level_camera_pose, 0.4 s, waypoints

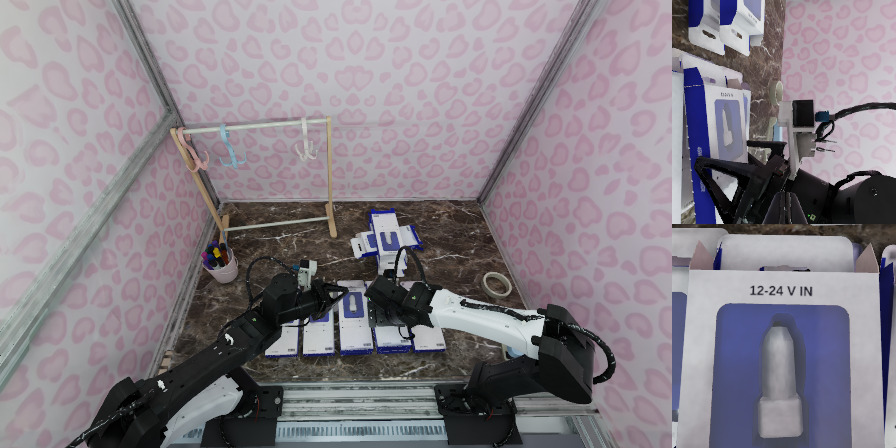R 149 787 318, -7 94 34, 100 5 7, 89. L 17 668 331, 86 27 43, 28 -96 6, 0. Camera 876, 0 77 64, 100 0 0
R537697330493594534600505507089 L504667333586527543528404506000

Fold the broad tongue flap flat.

R541696333499591542600499505087 L504667333586528543528404506001
